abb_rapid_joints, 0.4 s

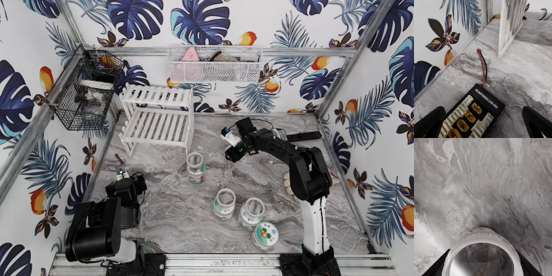R joints 25 125 96 -34 -10 -20, 461 -62 49, 31 34 -89, 72 -69 -1, 70. L joints 9 84 9 49 -16 -2, 312 405 59, 80 42 -43, 42 -90 -10, 94. Camera -118 61 892, 62 0 -78, 0 -100 0
T_ROB_R: MoveAbsJ [24.6,125.4,95.9,-34.5,-9.6,-19.6], vmax, fine, tool0;
T_ROB_R: g_MoveTo 70.0;
T_ROB_L: MoveAbsJ [8.8,84.4,9.0,49.1,-16.2,-2.2], vmax, fine, tool0;
T_ROB_L: g_MoveTo 94.0;

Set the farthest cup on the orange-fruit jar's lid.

T_ROB_R: MoveAbsJ [24.3,110.3,80.7,-35.3,-9.9,-21.0], vmax, fine, tool0;
T_ROB_R: g_MoveTo 66.0;
